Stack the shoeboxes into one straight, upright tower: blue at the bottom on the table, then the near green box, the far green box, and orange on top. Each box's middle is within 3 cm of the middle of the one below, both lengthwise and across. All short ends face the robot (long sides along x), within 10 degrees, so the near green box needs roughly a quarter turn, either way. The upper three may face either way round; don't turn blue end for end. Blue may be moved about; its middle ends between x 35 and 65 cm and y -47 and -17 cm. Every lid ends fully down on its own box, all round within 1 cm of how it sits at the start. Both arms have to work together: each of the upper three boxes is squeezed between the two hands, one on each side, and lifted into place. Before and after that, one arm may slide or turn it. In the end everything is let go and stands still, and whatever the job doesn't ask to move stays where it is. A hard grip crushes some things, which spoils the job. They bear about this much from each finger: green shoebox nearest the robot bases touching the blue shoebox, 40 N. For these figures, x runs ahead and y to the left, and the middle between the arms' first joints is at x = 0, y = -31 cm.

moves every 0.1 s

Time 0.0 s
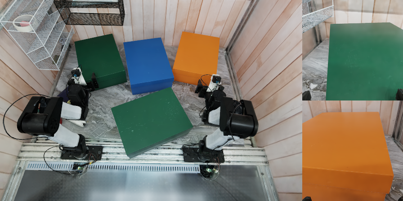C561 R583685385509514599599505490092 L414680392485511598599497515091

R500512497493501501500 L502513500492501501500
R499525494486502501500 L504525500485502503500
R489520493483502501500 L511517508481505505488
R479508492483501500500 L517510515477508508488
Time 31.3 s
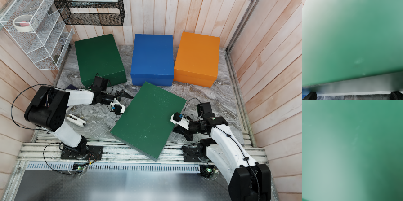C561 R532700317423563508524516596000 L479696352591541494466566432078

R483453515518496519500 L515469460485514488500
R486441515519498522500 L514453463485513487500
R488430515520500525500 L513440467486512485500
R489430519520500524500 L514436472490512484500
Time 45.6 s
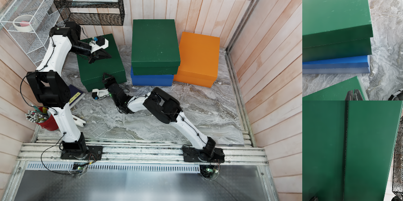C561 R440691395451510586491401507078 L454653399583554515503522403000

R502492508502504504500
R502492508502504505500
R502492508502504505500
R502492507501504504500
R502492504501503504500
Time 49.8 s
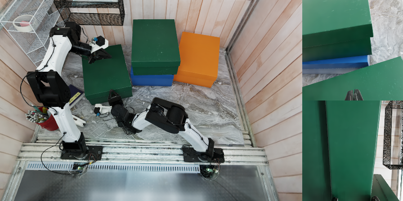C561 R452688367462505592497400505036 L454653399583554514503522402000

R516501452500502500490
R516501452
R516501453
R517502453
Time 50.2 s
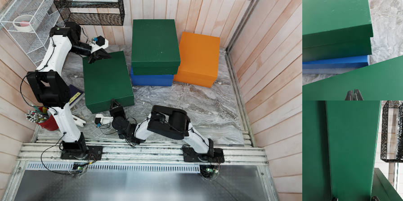C561 R456688353463505593497400505036 L454653399583554514503522402000

R518502454
R518502455
R517502457500500499490
R516502462
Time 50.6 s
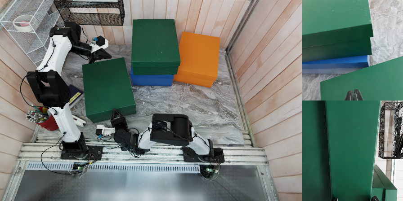C561 R459688339462505592498400504036 L454653399583554514503522402000

R514502468500500498490
R512502474
R510502478
R508502484
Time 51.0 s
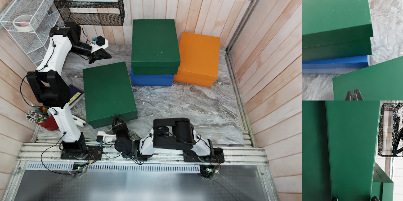C561 R461688332462505592498400505036 L454653399583554514503522402000

R507502486501498498490
R506502486501498498490
R506502485501497498490
R505502484501497498490
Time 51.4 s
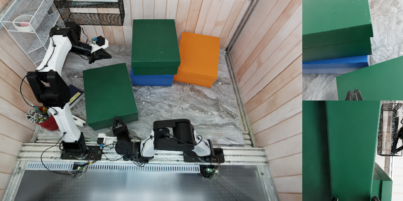C561 R462688330462505592497400504036 L454653399583554514503522402000

R504502484501496498490
R504502484501496498490
R503502486500497498490
R503502489500497498490
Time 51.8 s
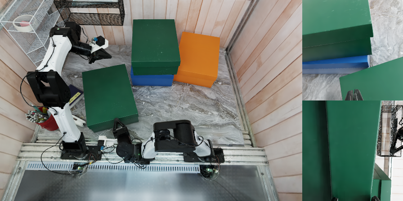C561 R462688327460505592497400504036 L454653399583554514503522402000

R502502491500498498490
R502502492501498498490
R502502492501498498490
R502502492501498498490
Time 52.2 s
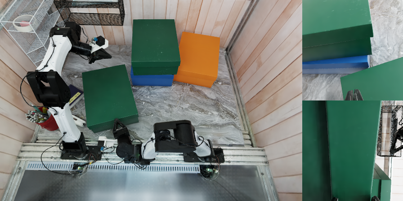C561 R463688327460505592497400504036 L454653399583554514503522402000

R501502493501498498490
R501502495
R501502496
R501502497
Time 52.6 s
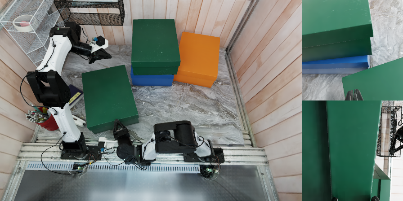C561 R463688326460505591497400504036 L454653399583554514503522402000

R501502498
R501502499
R500502499
hold
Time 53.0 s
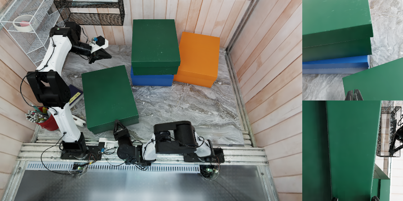C561 R463688325459505591497400504036 L454653399583554514503522402000

hold
R500502500500500498516
R500501500500500498516
R500501500500500499512
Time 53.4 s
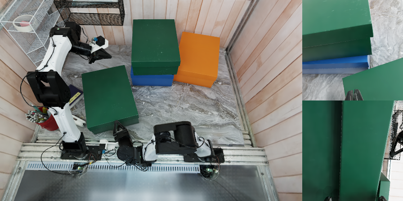C561 R463690324458506591492400503050 L454653399583554514503522402000

R499495503499501503500
R499494505499501505500
R499494505499501505500
R499493504499501505526
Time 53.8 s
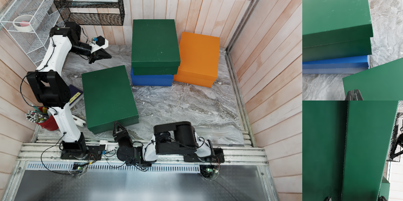C561 R463691324457507590491400503056 L454653399583554514503522402000

R500493502499501505526
R504494498499503505519
R508496494499505504507
R507493481499499503500 L496505497499499504500
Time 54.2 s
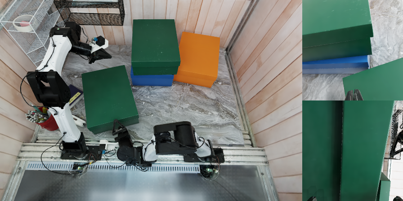C561 R464690323459506591493400504081 L454653399583554514503522402000

R505491470499494501500 L492509494497499507500
R510480473499486500500 L479514488496497511500
R517471484499482500500 L467516482496495515500
R516475495499485499500 L469514482496495514500
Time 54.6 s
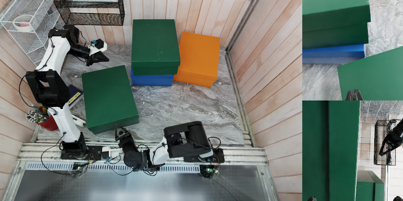C561 R467683316447506585496400505081 L449659397579560514505517402000

R513476501499484499493 L468507477498494514500
R511482504499482498493 L468501473500494514500
R514487506500481496494 L468500471500494514500
R515486509500481498491 L464501471499493515500
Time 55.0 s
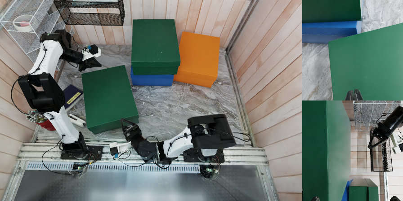C561 R473673319435505576500400507073 L439662391571568517510515402000

R514486510500479499493 L464505470498493515500
R513491510500480498500 L466508469497493515500
R513493512501481498493 L465508468496492516500
R511496513501481499493 L465508467495492517500
